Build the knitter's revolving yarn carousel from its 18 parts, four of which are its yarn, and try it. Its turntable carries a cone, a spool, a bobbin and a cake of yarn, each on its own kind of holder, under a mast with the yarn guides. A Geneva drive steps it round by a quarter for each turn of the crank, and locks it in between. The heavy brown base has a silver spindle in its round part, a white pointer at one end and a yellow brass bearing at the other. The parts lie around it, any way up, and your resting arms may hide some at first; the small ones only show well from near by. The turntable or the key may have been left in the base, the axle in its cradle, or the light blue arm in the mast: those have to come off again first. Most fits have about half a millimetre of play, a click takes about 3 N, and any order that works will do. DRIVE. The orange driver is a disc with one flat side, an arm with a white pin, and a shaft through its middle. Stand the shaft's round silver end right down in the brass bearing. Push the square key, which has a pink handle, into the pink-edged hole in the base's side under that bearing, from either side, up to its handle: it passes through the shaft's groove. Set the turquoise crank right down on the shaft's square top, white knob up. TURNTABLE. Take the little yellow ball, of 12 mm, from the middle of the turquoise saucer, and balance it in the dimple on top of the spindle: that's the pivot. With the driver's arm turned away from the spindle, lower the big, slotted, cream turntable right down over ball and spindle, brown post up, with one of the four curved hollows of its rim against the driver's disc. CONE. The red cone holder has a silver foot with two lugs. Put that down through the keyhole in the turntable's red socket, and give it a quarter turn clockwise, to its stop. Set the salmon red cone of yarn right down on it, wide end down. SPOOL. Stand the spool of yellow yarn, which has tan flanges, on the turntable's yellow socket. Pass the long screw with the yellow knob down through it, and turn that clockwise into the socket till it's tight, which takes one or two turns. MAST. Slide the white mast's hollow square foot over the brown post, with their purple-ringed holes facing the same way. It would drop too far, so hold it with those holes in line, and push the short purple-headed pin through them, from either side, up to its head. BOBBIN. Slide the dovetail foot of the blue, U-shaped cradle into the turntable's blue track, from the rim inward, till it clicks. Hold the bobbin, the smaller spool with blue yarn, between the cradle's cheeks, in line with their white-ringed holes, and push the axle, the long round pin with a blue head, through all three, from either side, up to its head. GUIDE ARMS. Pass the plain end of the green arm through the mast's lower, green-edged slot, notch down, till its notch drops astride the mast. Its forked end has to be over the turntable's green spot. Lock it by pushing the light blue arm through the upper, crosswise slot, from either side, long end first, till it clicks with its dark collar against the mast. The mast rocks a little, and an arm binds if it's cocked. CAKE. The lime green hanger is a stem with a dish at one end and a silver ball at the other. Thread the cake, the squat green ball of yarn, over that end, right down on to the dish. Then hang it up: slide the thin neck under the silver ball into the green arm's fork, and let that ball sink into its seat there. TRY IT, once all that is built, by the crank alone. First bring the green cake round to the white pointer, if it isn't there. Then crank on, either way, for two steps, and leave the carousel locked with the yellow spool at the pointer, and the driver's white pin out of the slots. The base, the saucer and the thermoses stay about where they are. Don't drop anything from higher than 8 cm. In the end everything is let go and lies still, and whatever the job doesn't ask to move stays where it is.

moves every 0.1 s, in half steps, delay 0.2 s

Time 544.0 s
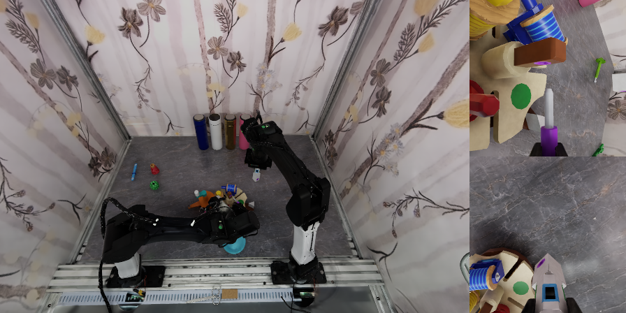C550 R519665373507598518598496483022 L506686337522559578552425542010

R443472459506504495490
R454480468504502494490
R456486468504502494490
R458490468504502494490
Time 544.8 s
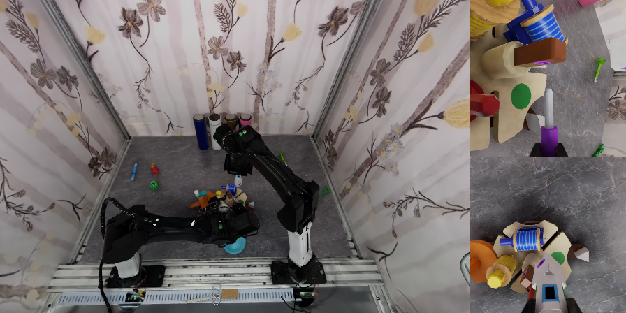C550 R500660362505598522599498488022 L506686337522559578552425542010

R488504479505502492490
R490506481504502494490
R493508485504502494490
R495506488504502494490
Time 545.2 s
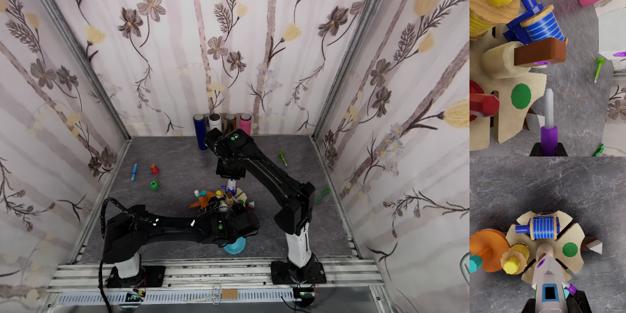C550 R494660358504597523600498490022 L506686337522559578552425542010

R495502490506502495490
R495502490506502495490
R495504490506502495490
R499502494506502495490
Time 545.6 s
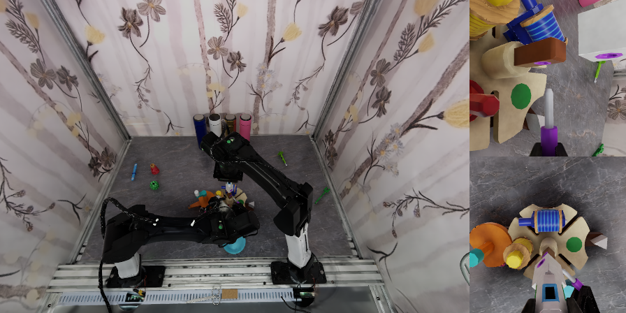C550 R492661356504597522600498491022 L506686337522559578552425542010

R504500498506502495490
R506498500506502497490
R508498501506504497490
R508498501504504494490
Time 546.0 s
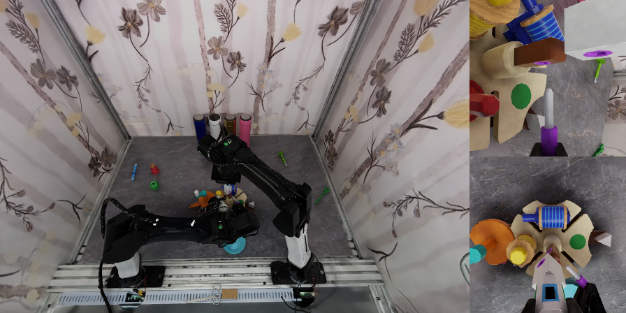C550 R490662355504597522600497492022 L506686337522559578552425542010

R508496501504502496490
R508494501504502496490
R506496499
R506496499
